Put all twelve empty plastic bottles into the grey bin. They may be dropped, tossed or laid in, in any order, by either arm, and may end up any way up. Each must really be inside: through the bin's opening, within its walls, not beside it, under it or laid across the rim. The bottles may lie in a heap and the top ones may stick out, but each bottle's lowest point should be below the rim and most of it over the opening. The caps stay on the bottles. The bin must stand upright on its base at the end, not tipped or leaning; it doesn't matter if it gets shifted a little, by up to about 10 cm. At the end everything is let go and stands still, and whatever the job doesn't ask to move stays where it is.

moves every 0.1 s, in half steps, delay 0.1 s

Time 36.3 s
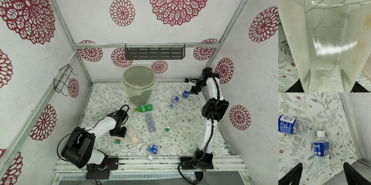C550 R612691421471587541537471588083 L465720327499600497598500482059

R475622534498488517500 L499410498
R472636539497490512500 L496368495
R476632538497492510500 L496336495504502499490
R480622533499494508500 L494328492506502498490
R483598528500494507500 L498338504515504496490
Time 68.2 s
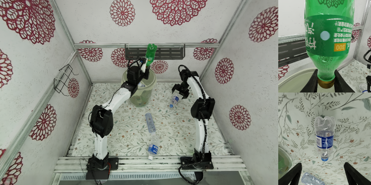C550 R584698405490599508580513442085 L520632423550500587587505450029

L494462509518496481490
L492454499516496485490
L492460499513496488540
L492470499508496491540
L492474499507496492540
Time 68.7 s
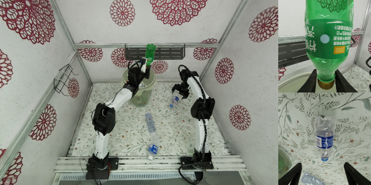C550 R584698405490599508580513442085 L520630424549492587587503451067

L492478499505496494528
L493482500505496494523
L494486499504498495510
L497490500
L499496498
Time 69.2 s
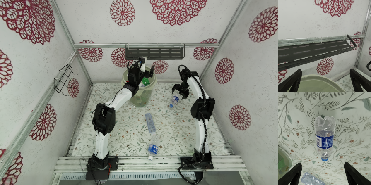C550 R584698405490599508580513442085 L519628424548489587588501452093

hold
hold
hold
hold
hold
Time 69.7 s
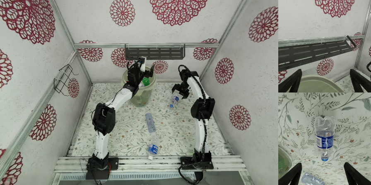C550 R584698405490599508580513442085 L519628424547488587588501452093

hold
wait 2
R502534499500498500500 L493488488
R502568499500494500500 L486474475
R499590498500494500500 L467440440498500501500
R496574511508494501500 L446400405497500502500
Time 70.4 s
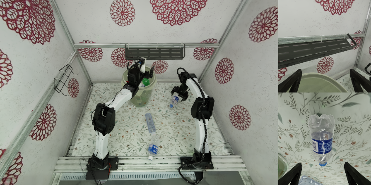C550 R584707402490599503580510441085 L519630424548491588588501452093

R492546526516496501500 L428386381486498508500
R492536529518496501500 L419394376476496511500
R494526525516496501500 L425456397457496520500
R494524515510498500500 L434520422440494530500
R494508512507498500500 L443564445429494536500
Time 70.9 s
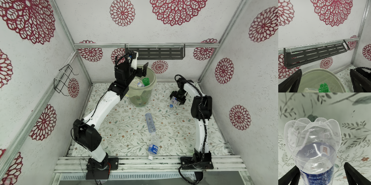C550 R584720404490599505581511442085 L505607402546499589589501454093

R495504506 L445586447423494538500
R494502499 L443588441425494537500
R495504496 L443584441426494535500
R494504495 L457584452437496530500
R494504495 L468584461446498525500
